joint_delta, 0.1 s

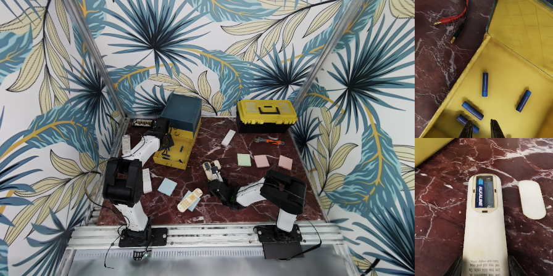R joints 61 106 35 26 34 27, 262 -15 15, 75 25 -61, 33 -95 2, 43. L joints -10 101 74 -32 -9 -29, 434 249 112, 49 5 -87, 31 -94 12, 18. Camera -113 76 901, 60 -6 -80, -3 -100 5

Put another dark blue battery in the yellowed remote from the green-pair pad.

R500500500500500500457 L505573480594521531501
